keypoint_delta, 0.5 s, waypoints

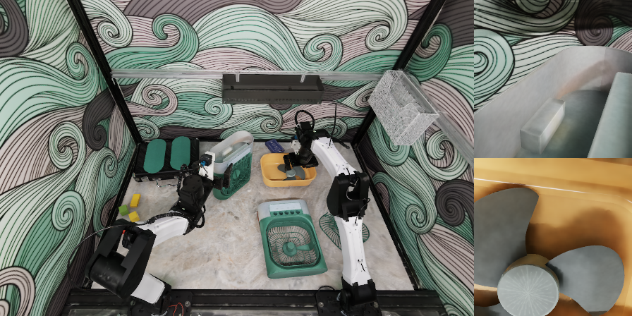R 273 813 637, -4 98 21, 98 1 18, 92. L -64 657 534, 37 2 93, 93 0 -37, 93. Camera 884, 1 76 65, 100 -1 0

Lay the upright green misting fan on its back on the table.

R502473499494496516503495518 L500499500505501499496501502
